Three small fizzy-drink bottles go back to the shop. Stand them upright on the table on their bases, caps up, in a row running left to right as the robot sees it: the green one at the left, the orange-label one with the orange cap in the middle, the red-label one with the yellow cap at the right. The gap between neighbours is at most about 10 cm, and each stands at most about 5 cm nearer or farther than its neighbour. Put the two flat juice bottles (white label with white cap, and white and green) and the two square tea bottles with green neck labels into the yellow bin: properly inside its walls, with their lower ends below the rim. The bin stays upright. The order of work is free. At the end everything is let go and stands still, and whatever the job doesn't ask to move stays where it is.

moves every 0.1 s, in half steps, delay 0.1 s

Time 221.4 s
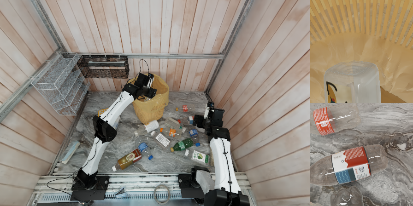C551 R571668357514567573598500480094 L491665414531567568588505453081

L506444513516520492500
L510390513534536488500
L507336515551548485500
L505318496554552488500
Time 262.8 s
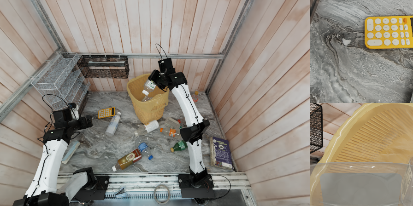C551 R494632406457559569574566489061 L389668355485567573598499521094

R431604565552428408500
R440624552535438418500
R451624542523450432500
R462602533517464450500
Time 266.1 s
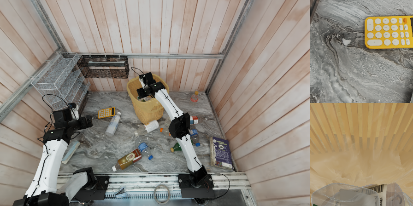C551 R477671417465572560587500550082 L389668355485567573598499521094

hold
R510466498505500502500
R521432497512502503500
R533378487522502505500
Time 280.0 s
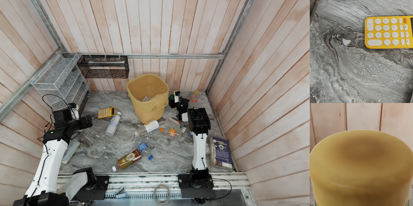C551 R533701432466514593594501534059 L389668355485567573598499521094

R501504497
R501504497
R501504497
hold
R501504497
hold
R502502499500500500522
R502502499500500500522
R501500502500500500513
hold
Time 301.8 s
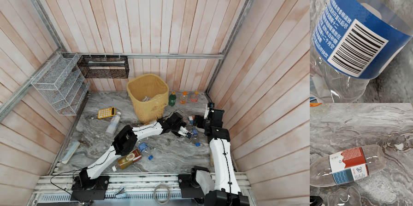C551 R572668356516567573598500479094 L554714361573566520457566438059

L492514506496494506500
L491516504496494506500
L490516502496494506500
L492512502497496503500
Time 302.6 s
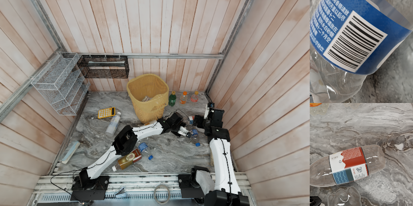C551 R572668356516567573598500479094 L553715362571568521458564436053

L499502498500500500490
L500502500500500500490
L500500500500500500490
L500502500500500500490
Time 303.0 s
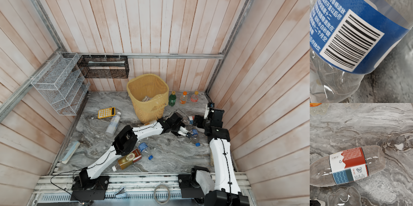C551 R572668356516567573598500479094 L553715361570568521457564436040

L500500500500500500490
L500500500500500500495
L500500500500500500495
L500476500500500500495
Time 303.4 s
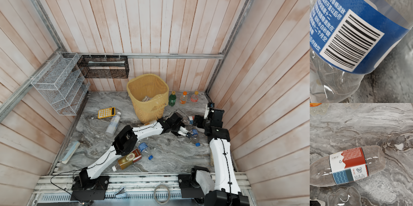C551 R572668356516567573598500479094 L553715361570568521457564436038

L500450500500500500505
L495428489
L493408479
L480392456
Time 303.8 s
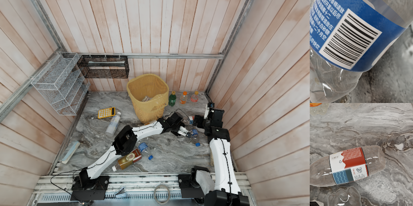C551 R572668356516567573598500479094 L552715361569569520456562435038

L473366433506500493500
L480360432506502489500
L492366444508502485500
L499400474509500487500
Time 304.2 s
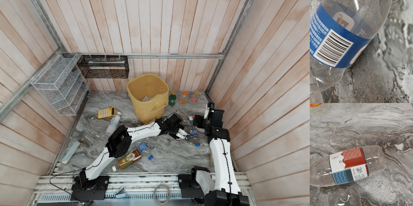C551 R572668356516567573598500479094 L547706351567572518454560434038

L498436492507498490500
L501452502506498493500
L499452503505498491500
L502450504505498491500
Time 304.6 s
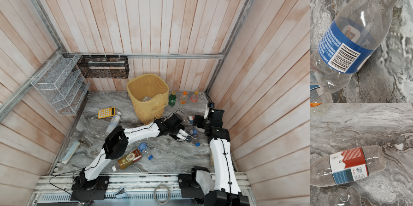C551 R572668356516567573598500479094 L547702348568571519455561435038

L502450504505498491500
L503446503507500490500
L503452503507500490500
L503466503504500494500
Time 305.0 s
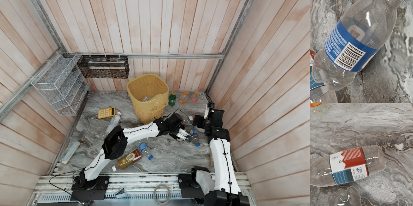C551 R572668356516567573598500479094 L547699349569569520456562435038

L501488502
L500508500
L500512500
L500512500
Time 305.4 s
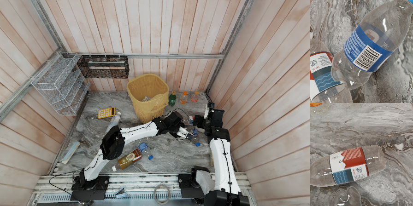C551 R572668356516567573598500479094 L547694349571567521458565436038

L500512500
L500512500
L500512500
L500512500
L500512500
L500512500
L481482491504492500500
L461452483508486498500
L431402479508470494500
L420334480510456484500
L416286499507442477500
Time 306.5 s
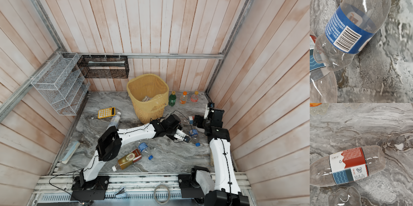C551 R572668356516567573598500479094 L540694346566570527460563434038

L410284515502434475500
L402314532494428478500
L397340539489426485500
L392350548489428485500
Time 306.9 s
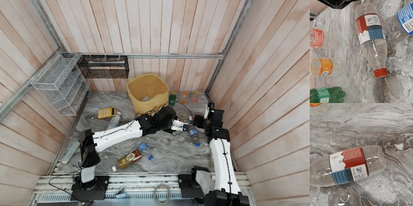C551 R572668356516567573598500479094 L530660348564560548490569428038

L388348552493430485500
L387356575500438485500
L391372593506444489500
L407412618511452486500
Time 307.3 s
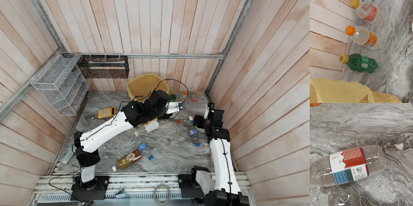C551 R572668356516567573598500479094 L517630356555550567522568430038

L424442630513460485500
L439460645516466477500
L453446656524470462500
L466452659524472447500
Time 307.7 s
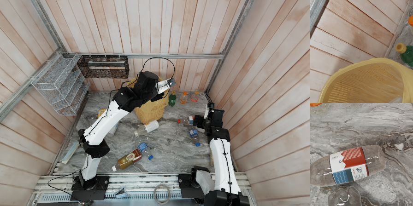C551 R572668356516567573598500479094 L506618375545540580542570441038

L480452657523476432500
L496478643513478423500
L503506629503480417500
L499532606493482417500
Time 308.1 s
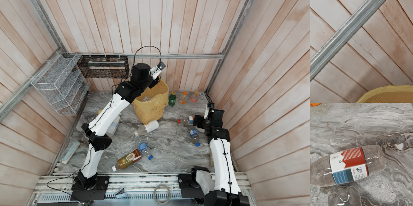C551 R572668356516567573598500479094 L499615403537521591570558458038

L489538589487482416500
L480556571479480426500
L476570562474480435500
L479592550468484451500
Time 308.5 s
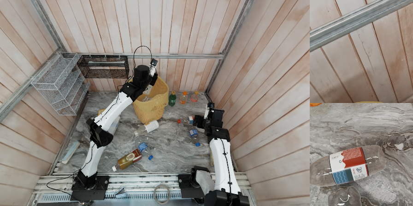C551 R572668356516567573598500479094 L496625417532518593589526464038

L482614542463486464500
L488628536461490478500
L495638531460492490500
L499636527462496500500
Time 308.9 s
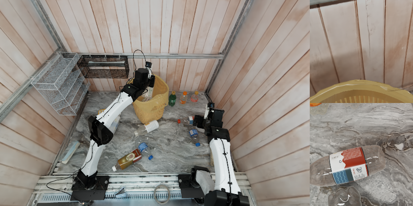C551 R572668356516567573598500479094 L492639423529529591595506469038

L501624522465500505500
L499592518474502506500
L497568512480502505500
L495548509486502502500
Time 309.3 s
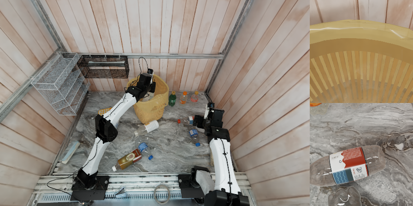C551 R572668356516567573598500479094 L493658426527545585595503468038

L495542509488502503500
L497530508492500502500
L496520506
L494512505
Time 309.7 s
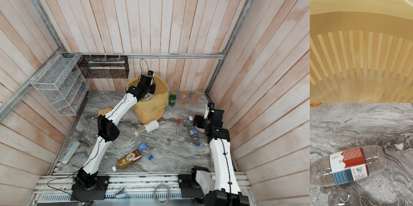C551 R572668356516567573598500479094 L494664427527550582594503467038

L494506505
L494506505
L494506505
L496504506
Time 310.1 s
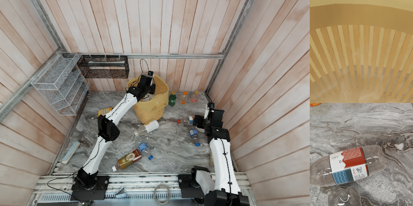C551 R572668356516567573598500479094 L493664427527550582594503467038

L497504503
L499504503
L500504500
hold
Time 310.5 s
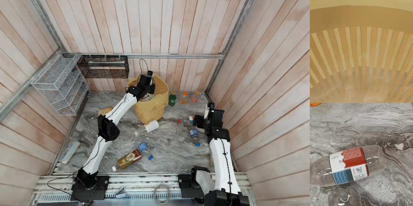C551 R572668356516567573598500479094 L493664427527550582595502468038

L500504500
L500504500
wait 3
L503496501
L501494502
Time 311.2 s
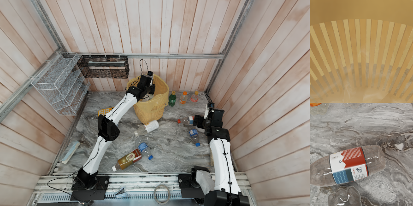C551 R572668356516567573598500479094 L493665427527551582595502468038

L501494502
L501494502502500499522
L501494502502500499522
L501494502502500499514
L500494500
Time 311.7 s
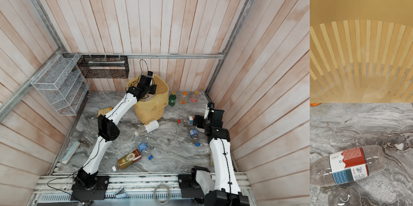C551 R572668356516567573598500479094 L493665427527551582595502468059

L500496500
hold
L498468490503502503500
L495436480509504505500
